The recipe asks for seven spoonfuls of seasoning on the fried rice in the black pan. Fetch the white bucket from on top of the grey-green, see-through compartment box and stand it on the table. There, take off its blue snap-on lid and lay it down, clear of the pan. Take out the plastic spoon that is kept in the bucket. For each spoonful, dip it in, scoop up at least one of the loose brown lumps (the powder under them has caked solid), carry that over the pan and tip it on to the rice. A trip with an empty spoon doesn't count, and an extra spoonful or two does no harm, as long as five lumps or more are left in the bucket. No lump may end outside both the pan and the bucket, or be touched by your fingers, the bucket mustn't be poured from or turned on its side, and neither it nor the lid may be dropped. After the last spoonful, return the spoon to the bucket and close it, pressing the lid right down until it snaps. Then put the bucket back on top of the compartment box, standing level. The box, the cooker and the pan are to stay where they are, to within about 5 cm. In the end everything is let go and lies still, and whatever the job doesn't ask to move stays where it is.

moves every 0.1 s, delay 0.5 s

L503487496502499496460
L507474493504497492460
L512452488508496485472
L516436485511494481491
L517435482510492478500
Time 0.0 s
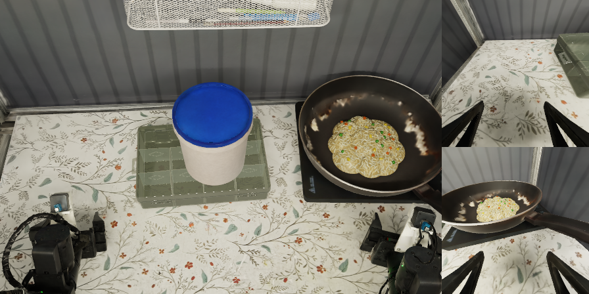C556 R587705346523531592597503474094 L418715354482545588598509515095

L518441483508491477500
L523453488507490476500
L526460492507489476500
L531471496508489476500
L532474500509488476500
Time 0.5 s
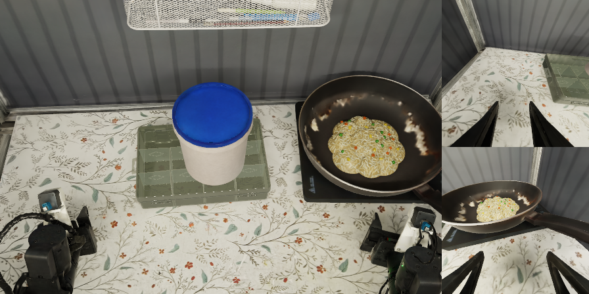C556 R587705346523531592597503474094 L423698349487537592598490518048

L520477502509488482500
L520480506509488482500
L524481507511488481500
L524480508512490483500
L529476509514490481500
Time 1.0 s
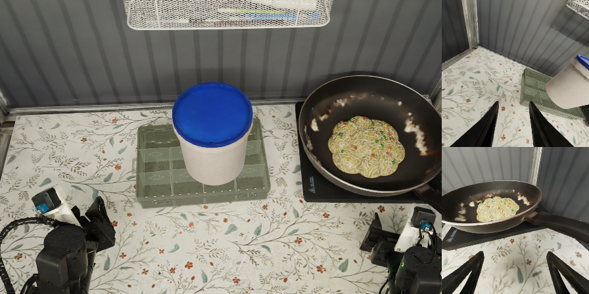C556 R587705346523531592597503474094 L438685346490532594590462522048

L530473510515488478500
L527473510514489480500
L530474509514489479500
L530476508514488478500
L527478507513490481500
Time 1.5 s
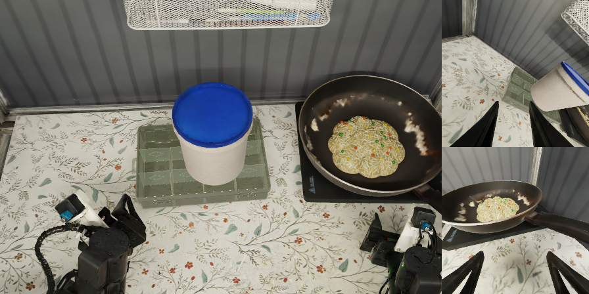C556 R587705346523531592597503474094 L451685347487528595578444527048

L530480506513490480500
L530480507513489479500
L528481507512491481500
L530482506512491480500
L530483505512490479500
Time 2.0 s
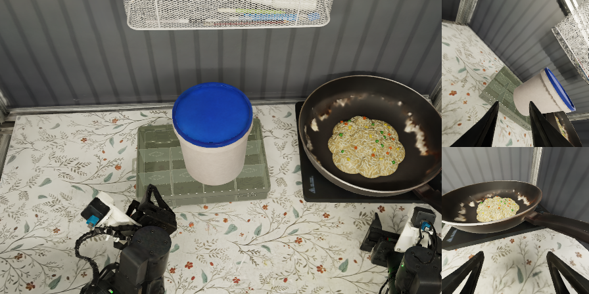C556 R587705346523531592597503474094 L465682350485520597564428525048

L528484505511491482500
L532485504510492481500
L532486504510491480500
L528487504509492482500
L529490503509492483500
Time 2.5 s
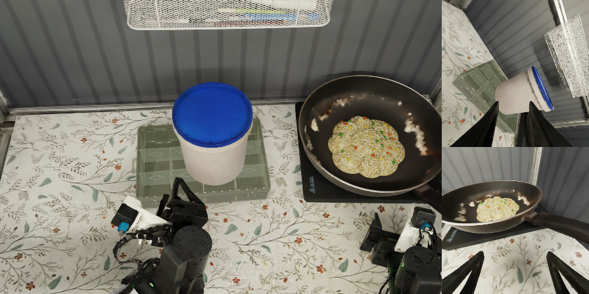C556 R587705346523531592597503474094 L480679353480511597544412519048

L526492503508492484500
L526492504508492485500
L520493501506494488500
L513494504505495490500
L509494507504495492500
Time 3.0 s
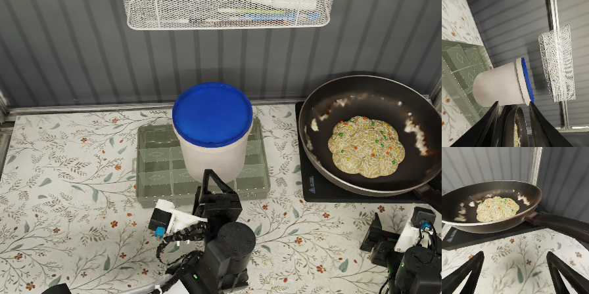C556 R587705346523531592597503474094 L493677355475506597524404512048

L509495509504496493500
L508496509503497495500
L506497508502497495500
L506497508502497496500
L507497508502498496500
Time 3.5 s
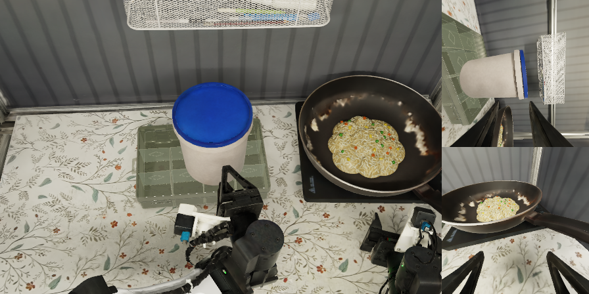C556 R587705346523531592597503474094 L500675357470502595510401506048

L507499508501498497500
L505500506
L503499505
L501500503
L500502503
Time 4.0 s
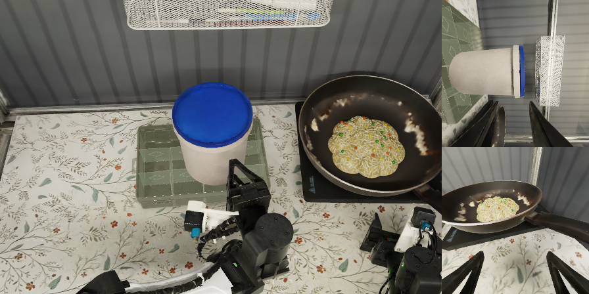C556 R587705346523531592597503474094 L504674360469501595503400502048

L500502503499498502500
L500502503499498503500
L500502503499499503500
L499501502
hold
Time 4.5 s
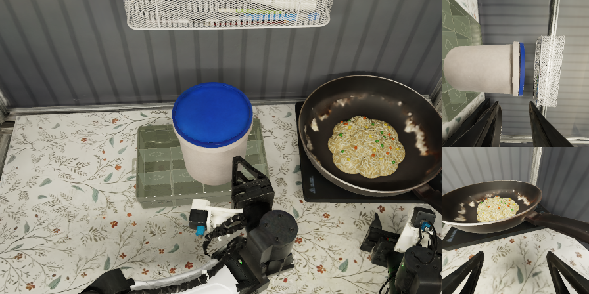C556 R587705346523531592597503474094 L505674360469501595500400501048

hold
hold
hold
hold
hold
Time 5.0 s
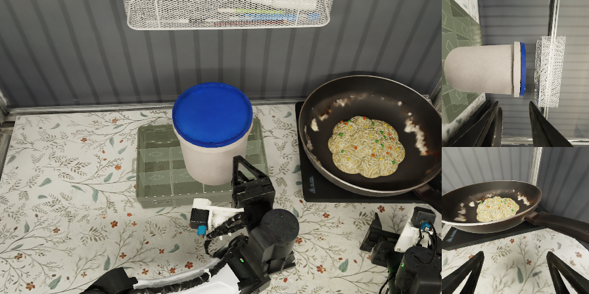C556 R587705346523531592597503474094 L505675361468501595502400502048

L496496507
L493493512
L492492514
L493493515
L497495512
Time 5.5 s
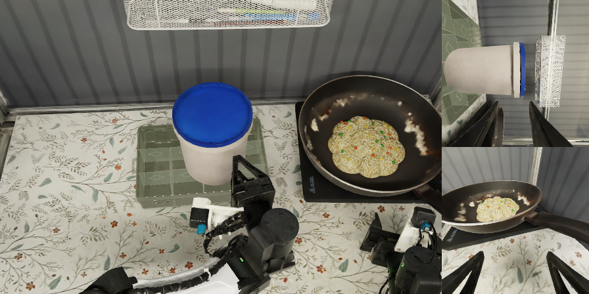C556 R587705346523531592597503474094 L504674362467501594503400502048

L500496511
L501497510
L501498509
L501500509
L501502508
L501502508
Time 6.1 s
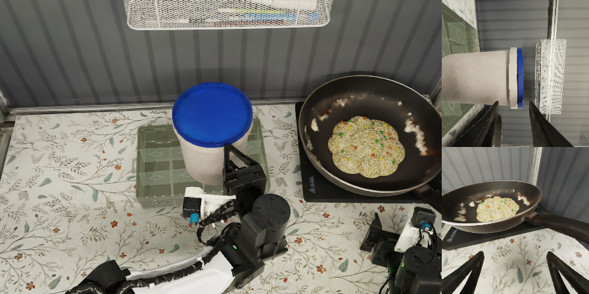C556 R587705346523531592597503474094 L500672367465501594503400502048

L502502506
L503502504
L504502502
L504502502
L504502501
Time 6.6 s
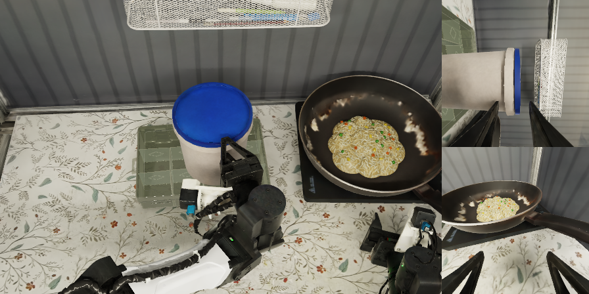C556 R587705346523531592597503474094 L499672370465501594502400502048

L504501501
L504502501
L503501501
L503501501
hold
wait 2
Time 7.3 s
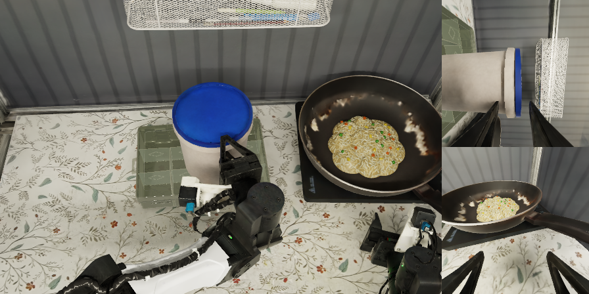C556 R587705346523531592597503474094 L499672371466501594503400502048

hold
hold
L498499499
hold
hold
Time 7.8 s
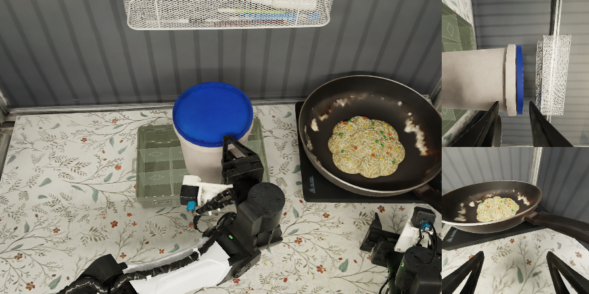C556 R587705346523531592597503474094 L500672371468501595503400502048

L499499500500499499460
L499499499500499499460
L499499500500499499473
L498502499499499501478
L499502500499500502478
L499502500499500502478
L499497500500500502490
L499492500501500503490
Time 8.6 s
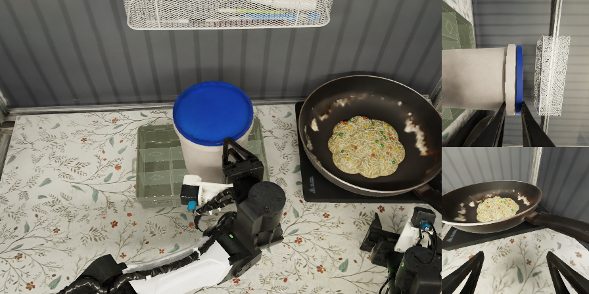C556 R587705346523531592597503474094 L500672371468501595500400501024

L499484500502500503490
L499476500504500503490
L498477499504499502490
L498478499505499500490
L498479499505499497490
L498479499505499496490
L498480499506499495490
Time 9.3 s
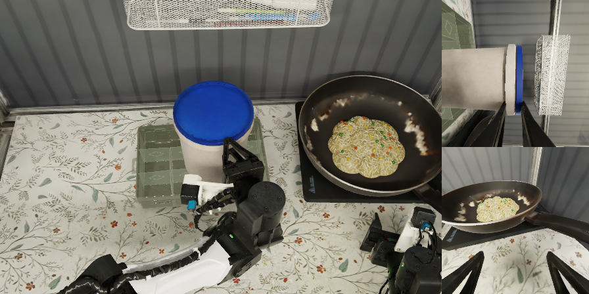C556 R587705346523531592597503474094 L501671371468501595505400502024

L498480499506499495490
L498480499506499494490
L499482500506500493490
L500484500505501493490
L500486500504501494490
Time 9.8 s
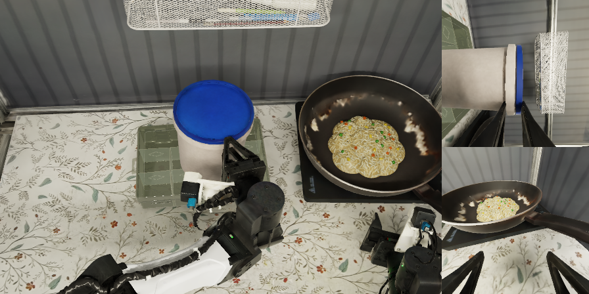C556 R587705346523531592597503474094 L500671371468500595509400503024

L500490500503501496490
L500493500502501497490
L500494500
L500496500
L500496500
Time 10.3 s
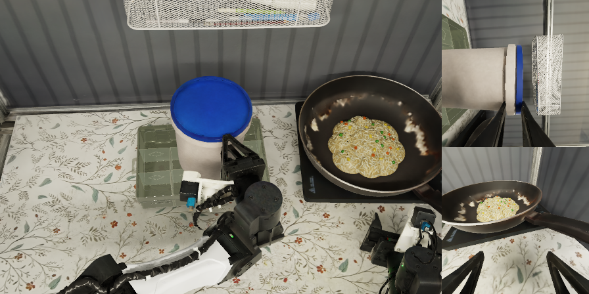C556 R587705346523531592597503474094 L500668371466498594506400500024

L500496500
L500496500
L500496500
L500496500
L500497500
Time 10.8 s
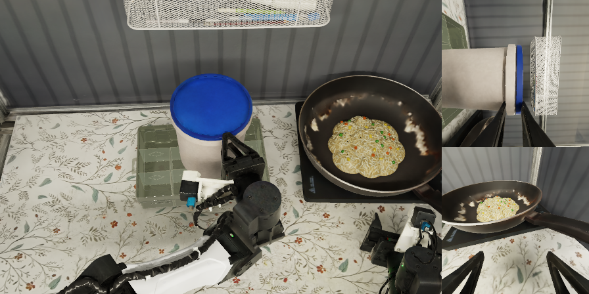C556 R587705346523531592597503474094 L500667371466497594504400498024

L500497500
L499497499
L499497499
L499498499
L499498499
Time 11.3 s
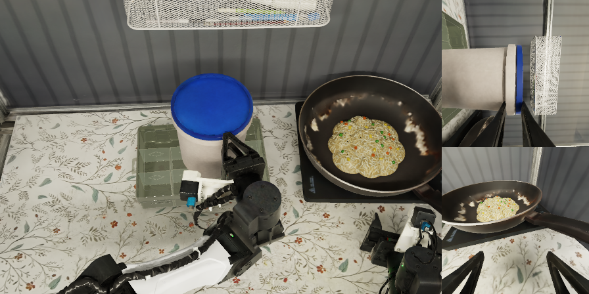C556 R587705346523531592597503474094 L500667371467497594504400498024

L499498499
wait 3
L500502500
L500502500
L500502500
hold
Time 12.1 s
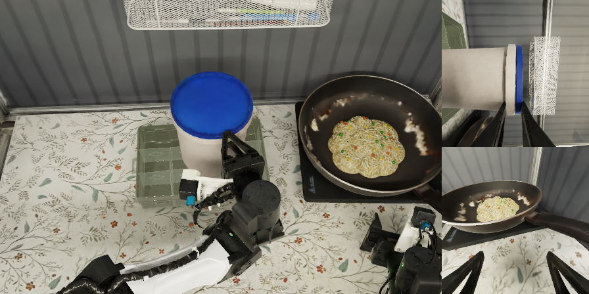C556 R587705346523531592597503474094 L500666371467497594503400498024

L498502495499505500490
L495502489499509501490
L491502481500516501490
L489502476500521500490
R498495488 L490502475501525498490
R496490475 L492500476502527496490
R493478469498497505500 L495499479502527495490
R490470471496494509500 L497498480503526495490
R490479479493493510500 L501497485503521495490
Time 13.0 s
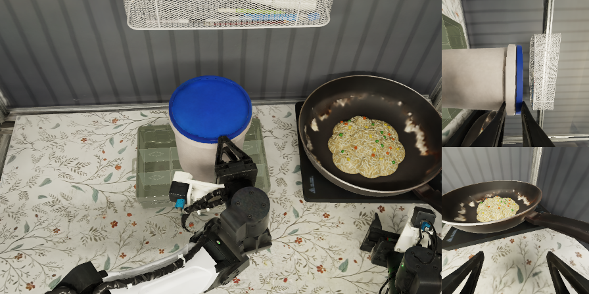C556 R587705346523531592597503474094 L496666364482499598507400501024

R488486486488490515500 L500497484503521495490
R485488490484487518500 L498496482503523495490
R481482491484484521500 L494496480503526495490
R476477491486483523500 L494494480504527495490
R470484490486481524500 L496493480504528495490
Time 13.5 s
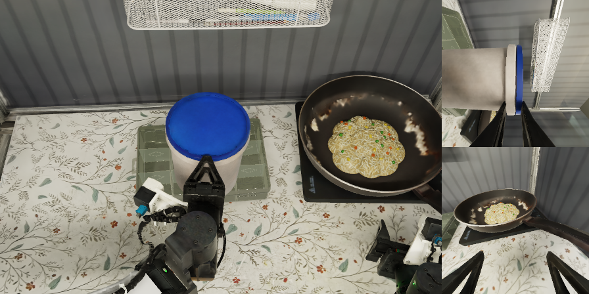C556 R585692336520526594597508478094 L491667357510503600506400502024

R467489490486481525500 L500495479503530495490
R465492490486481525500 L502495479503531495490
R465491492487481525500 L503494479503531495490
R465491493488482525500 L504493478504531495490
R464490493489482525500 L504493478504532496490
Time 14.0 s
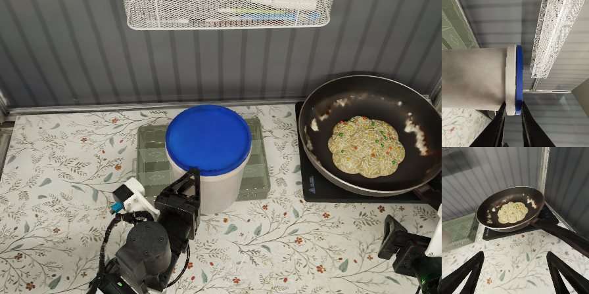C556 R582682335500541591596525489094 L485667350537504593504400503024

R463490493489482525500 L505492477505532496490
R463490494490482525500 L504491477505532496490
R464490494490483525500 L505491477505532496490
R464489494491483525500 L505491478505532496490
R463488495491483525500 L506491480506532496490
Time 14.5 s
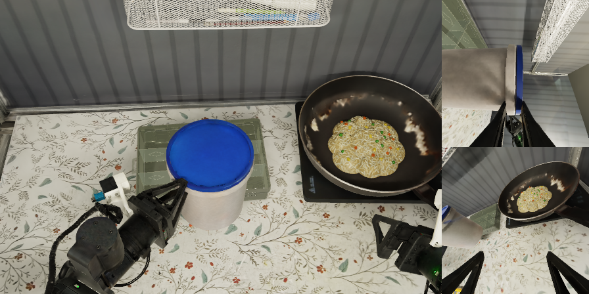C556 R571680333467550580586552503094 L481668345568505573501400506024

R463486495491483525500 L507491484506532496490
R462486495491482525500 L508493487507532496490
R462485494491482525500 L507494488508532496490
R463484494492482525500 L505510490508525497490
R464483495493482525500 L504526491506519498490
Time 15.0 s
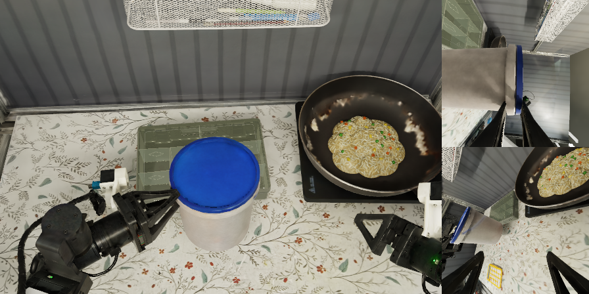C556 R562679333444548568570572507094 L479668339587504549500400509024

R465481496494482525500 L503539495505511498490
R465481497494482525500 L502547498503506499490
R466481496494482525500 L501544499
R466484495493482525500 L499536500501500501490
R466492494492482525500 L499528501
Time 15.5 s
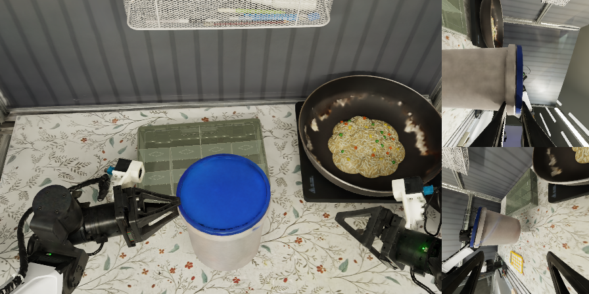C556 R548679332420536548544590506094 L481669334599498516497400506024

R465497494491481525500 L499527502502498502490
R473502495494485519500 L499529503500497502490
R481501496499489512500 L499530503498497502490
R487498496503493508500 L499529504497497502490
R490499496504494505500 L499528504497497502490
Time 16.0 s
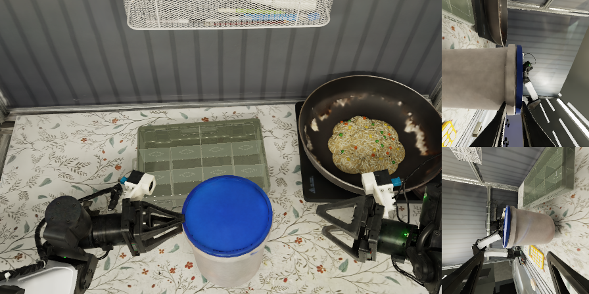C556 R536678333406515531516599501094 L481679333599498510498400504024

R491503495503495503500 L499526504496497502490
R493505496502496502500 L499526503496498502490
R493506495501496502500 L499527503495498502490
R494508496500497501500 L499527503494498502490
R493509496499497501500 L499527503494497502490
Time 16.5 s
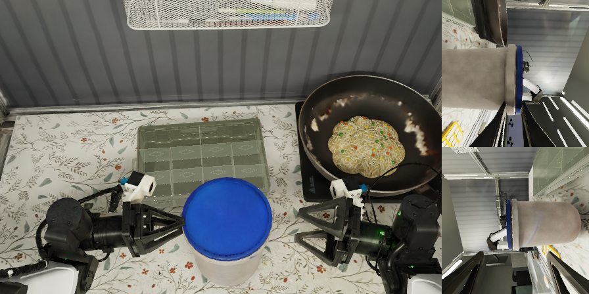C556 R530682333403503522502600496094 L481681333599499510499400500024

R494508496499497501500 L499527503494497502490
R495507496 L499526503494498502490
R497506497 L500526503494498502490
R497503497 L500525503494498501490
R497503497 L500522503495498501490
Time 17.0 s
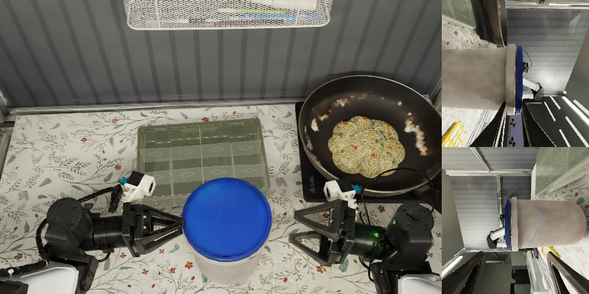C556 R528683333402501520500600499094 L481681333599499510499400499024

R497504497 L499513502497498501490
R497504497 L500504502
R498504497 L500503502
R499503497 L500503501
R499502498 L500503501
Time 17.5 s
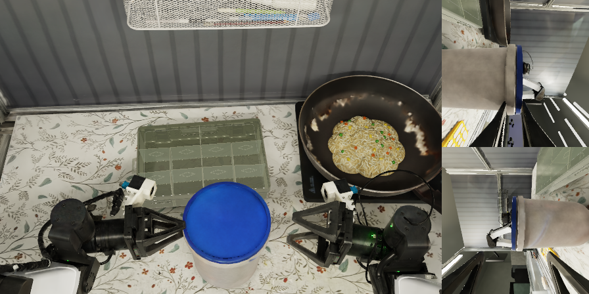C556 R528684333402500520500600499094 L481687333599501510500400503024

R500502499 L500503500
L500503500
L500503500
L500503500
L500503500
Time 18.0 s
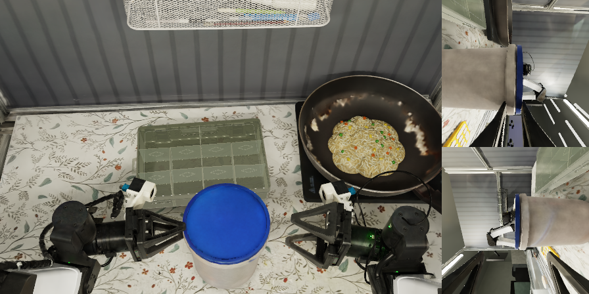C556 R527685332402500518500600498094 L481687334599501512501400502024

L500503500
L500503500
L500503500
R500500500500500500460 L500503500498500500540
R500500500500500500460 L500502500498500500540
R500499500500500500473 L500502500498500500531
R500499500500500500492
L501500497
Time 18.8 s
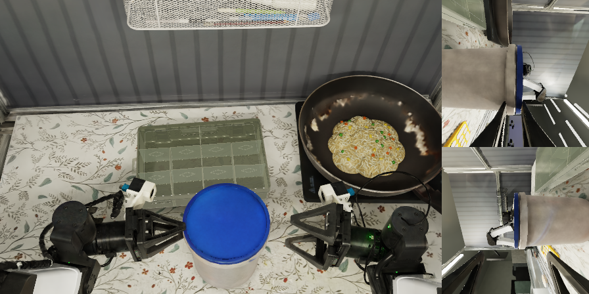C556 R527685332402500518500600498084 L481687334599501512501400502027

L501499497
L501499497
L500499498
R493504502499500497500 L495498498
R486508504499500495500 L490497497
